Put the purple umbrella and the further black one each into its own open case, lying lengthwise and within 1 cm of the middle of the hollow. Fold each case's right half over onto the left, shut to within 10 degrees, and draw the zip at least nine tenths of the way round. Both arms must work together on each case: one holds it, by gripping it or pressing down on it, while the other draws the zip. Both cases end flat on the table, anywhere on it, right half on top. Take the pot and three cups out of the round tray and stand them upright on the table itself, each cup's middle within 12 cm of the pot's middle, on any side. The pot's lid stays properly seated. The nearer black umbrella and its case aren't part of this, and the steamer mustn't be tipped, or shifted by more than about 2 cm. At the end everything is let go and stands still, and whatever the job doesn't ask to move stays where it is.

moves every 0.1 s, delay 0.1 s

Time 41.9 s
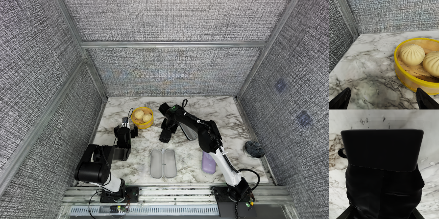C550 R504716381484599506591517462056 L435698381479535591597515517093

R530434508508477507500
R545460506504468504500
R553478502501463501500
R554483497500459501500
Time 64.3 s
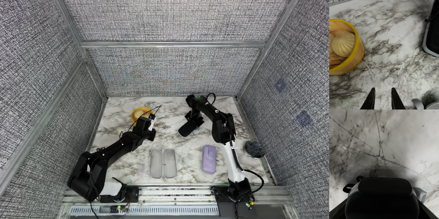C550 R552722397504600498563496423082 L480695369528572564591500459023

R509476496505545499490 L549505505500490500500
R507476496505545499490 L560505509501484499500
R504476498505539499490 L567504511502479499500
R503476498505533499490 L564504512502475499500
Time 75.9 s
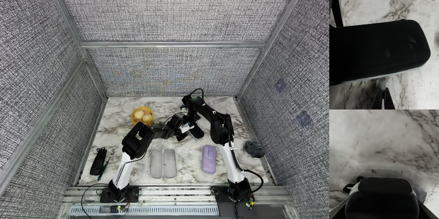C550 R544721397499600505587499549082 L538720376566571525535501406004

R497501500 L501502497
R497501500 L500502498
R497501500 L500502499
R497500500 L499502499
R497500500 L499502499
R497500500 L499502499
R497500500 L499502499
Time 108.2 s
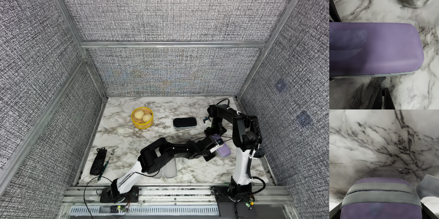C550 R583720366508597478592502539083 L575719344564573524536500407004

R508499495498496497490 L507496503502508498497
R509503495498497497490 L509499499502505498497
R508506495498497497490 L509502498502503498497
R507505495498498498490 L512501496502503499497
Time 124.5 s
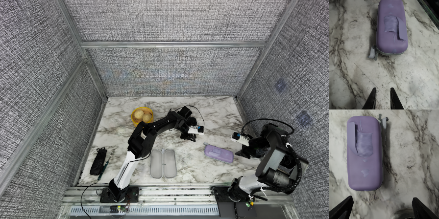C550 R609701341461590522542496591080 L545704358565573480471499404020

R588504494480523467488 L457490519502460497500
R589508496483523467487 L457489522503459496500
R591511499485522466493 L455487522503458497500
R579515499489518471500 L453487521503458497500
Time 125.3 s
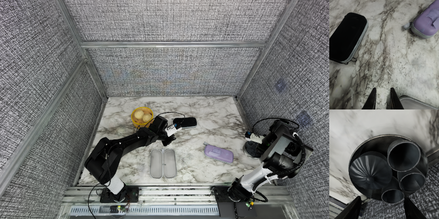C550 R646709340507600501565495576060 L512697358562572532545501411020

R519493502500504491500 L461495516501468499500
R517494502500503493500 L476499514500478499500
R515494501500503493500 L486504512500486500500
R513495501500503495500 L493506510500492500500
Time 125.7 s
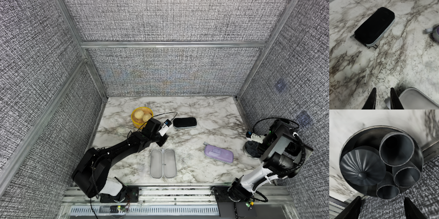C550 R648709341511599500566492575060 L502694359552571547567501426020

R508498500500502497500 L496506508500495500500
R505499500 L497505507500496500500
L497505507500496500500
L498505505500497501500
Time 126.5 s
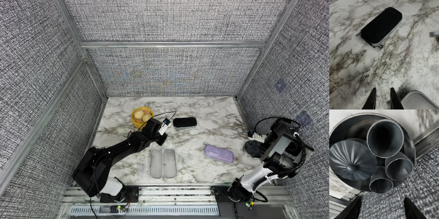C550 R651708341515599500567490573060 L500694362549571551571501430020

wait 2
R500503500
R500506500
R501512500
R501517500
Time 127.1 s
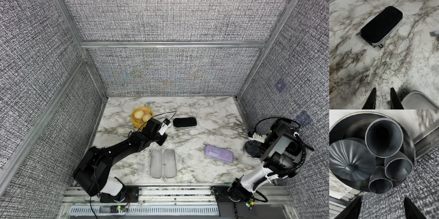C550 R652708341515599500568489573060 L500695362549571551571501430020

R499521499
R496523498
R494517498499499501495
R494512499500499501495
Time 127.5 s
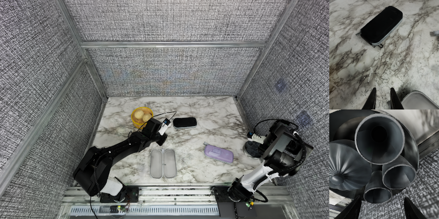C550 R652713341516599500568489573059 L500695362549571551571501430020

R494507499
R494506498
R494506497
R493506497
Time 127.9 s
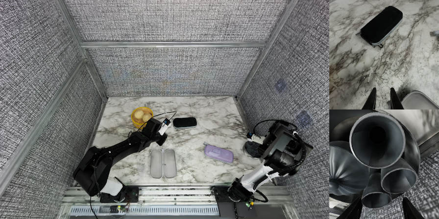C550 R653714342516599501568488572056 L500695362549571551571501430020

R493506497499500501495
R494504497499500501495
R496501500500500501494
R498499501500500500494
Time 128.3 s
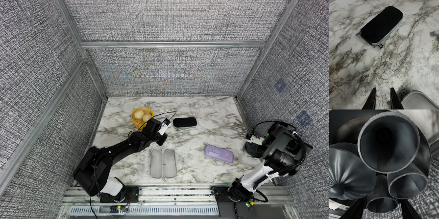C550 R652716340515599500568490573051 L500695362549571551571501430020

R499499501500500500494
R499499501500500500494
R500499500500500500494
R500499500500500500494
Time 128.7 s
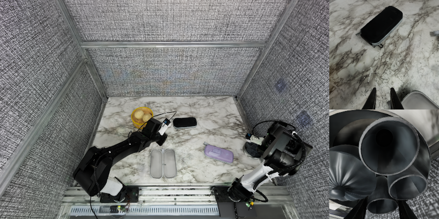C550 R651716341515599500568490573043 L500695362549571551571501430020

R500499500500500500494
R500499500500500500494
R500499500500500500494
R500499500500500500494
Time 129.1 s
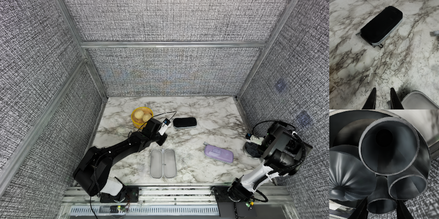C550 R651716341515599500568490573037 L500695362549571551571501430020

R500499500500500500495
R500499500500500500507
hold
hold
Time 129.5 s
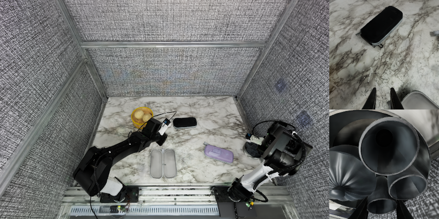C550 R651716341515599500568490573037 L500695362549571551571501430020

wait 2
R500491500
R500482500
R501465501
R502451503
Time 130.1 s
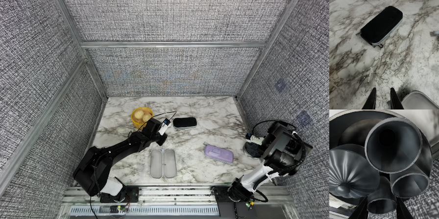C550 R651714340514599498568492573037 L500695362549571551571501430020

R493447506
R481452506500502500500
R459473509499504502500
R445489513498506502500
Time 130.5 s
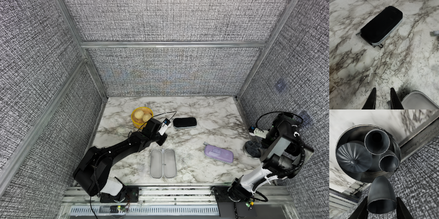C550 R649699345516599502567487573037 L500695362549571551571501430020

R438499515498508501500
R438503515498511501500
R442504514498513500500
R444503516499514499500
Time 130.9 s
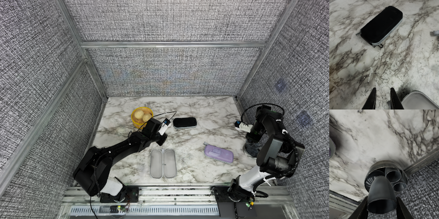C550 R627697352513599501568490572037 L500695362549571551571501430020

R444503517499514499500
R445503519499514499500
R454513519499514499500
R462523518500513498500
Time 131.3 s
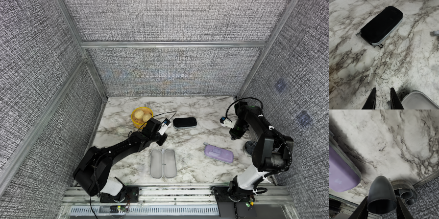C550 R607698358513599499573491568037 L500695362549571551571501430020

R481537511500511498500
R494547509501508498500
R503546506502506498500
R505539509502504498500
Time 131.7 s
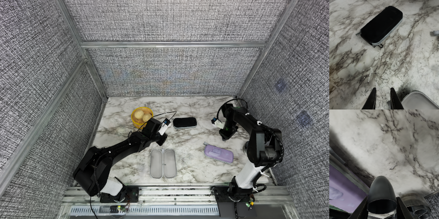C550 R598708360513599495578493563037 L500695362549571551571501430020

R505526513504502498500
R505518513504502498500
R505512508503501498500
R505509504
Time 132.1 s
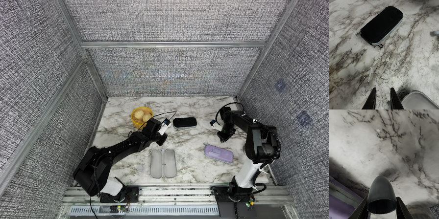C550 R598715362513599497579491561037 L500695362549571551571501430020

R505508502
R505508501
R505507500
R505507500
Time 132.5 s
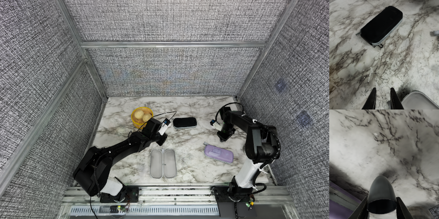C550 R598715363513599499579490561037 L500695362549571551571501430020

R505506499
R504504500
R503502500
hold
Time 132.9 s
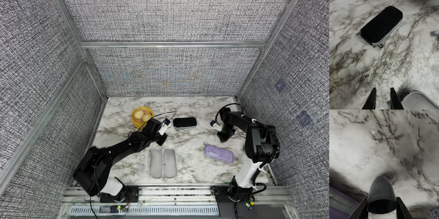C550 R599717363515599498579490561037 L500695362549571551571501430020

hold
hold
hold
R500500500499500500521
R500500500500500500521
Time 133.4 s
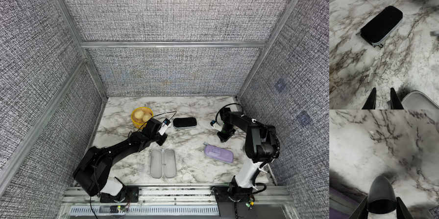C550 R599717363515599498579489560041 L500695362549571550571501430020

R500500500500500500513
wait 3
R499494500
R498489501
R499472501
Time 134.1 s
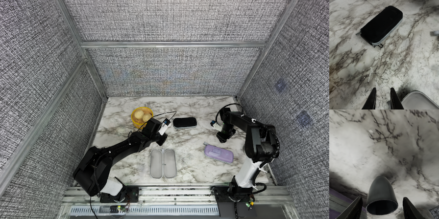C550 R599717363515599497579489560057 L500695362549571550571501430020

R499455501
R520455498502503503500
R541463491503506506500
R559479482501509508500
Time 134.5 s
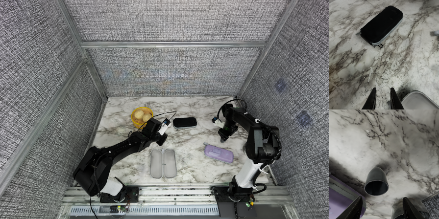C550 R603709364515599498581489558057 L500695362549571550571501430020

R563489481501507510500
R559496485503504510500
R558499490504502510500
R546504496504499508500
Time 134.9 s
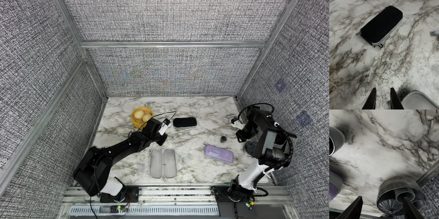C550 R626706356507600497590495544057 L500695362549571550571501430020

R535508500503497507500
R515505504503495505500
R503500509504494503500
R498496510504495502500
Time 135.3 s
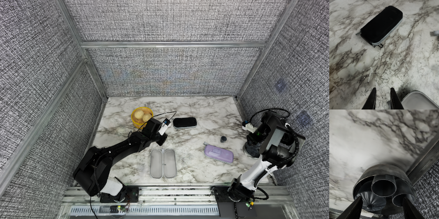C550 R638710352502600496591500541057 L500695362549571550571501430020

R498495510504496502500
R498495509504497502500
R498495509504497501500
R498497507503498501500
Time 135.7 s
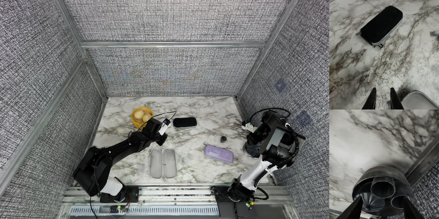C550 R638709354501600498590500543057 L500695362549571550571501430020

R498498504
R499498503
R499499502
hold
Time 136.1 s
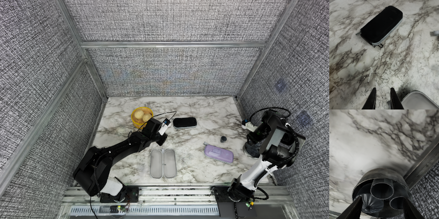C550 R638709355500600500590500544057 L500695362549571550571501430020

hold
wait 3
R500503499
R500506500
R500511499
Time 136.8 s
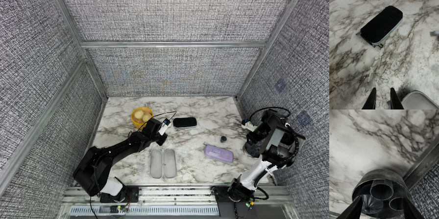C550 R638709355500600501589499545057 L500695362549571550571501430020

R499517498
R498520495
R498521494497501501500
R498517493
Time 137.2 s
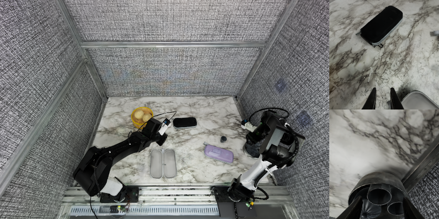C550 R638711356501600502589498545057 L500695362549571550571501430020

R499513493
R499510492
R499508493
R499508493
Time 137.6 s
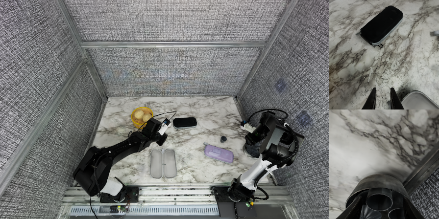C550 R638713356501600502589498545057 L500695362549571550571501430020

R499508493
R499508492497500501495
R499507493497500501495
R499505495498500501494
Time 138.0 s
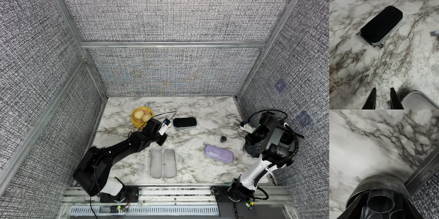C550 R638714355500600501589499545054 L500695362549571550571501430020

R500502497499500500494
R501501498500500500494
R501500499500500500494
R501499500500500499494
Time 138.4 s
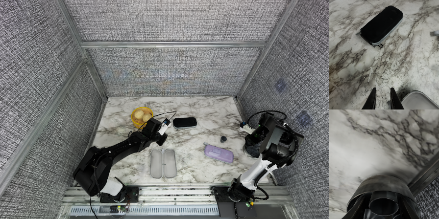C550 R637715354500600500589500545046 L500695362549571550571501430020

R501499500500500499494
R501499500500500499494
R501499500500500500494
R500499500500500500494
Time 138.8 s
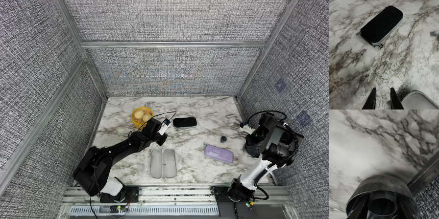C550 R638715354500600500589500545039 L500695362549571550571501430020

R500499500500500500494
R500499500500500500495
R500499500500500500495
R500499500500500500507
hold
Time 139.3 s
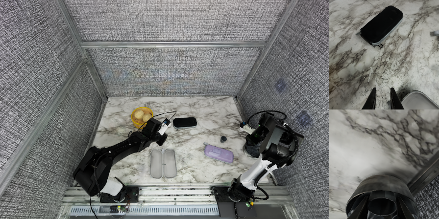C550 R638715354500600500589500545038 L500695362549571550571501430020

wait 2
R500491500
R500483500
R500468501
R502454503
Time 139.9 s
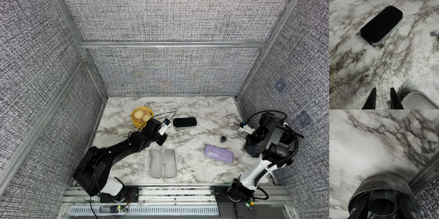C550 R637714354499600499589501545038 L500695362549571550571501430020

R500447505502502499500
R497445505501504499500
R488462516500515500500
R481478527499527501500
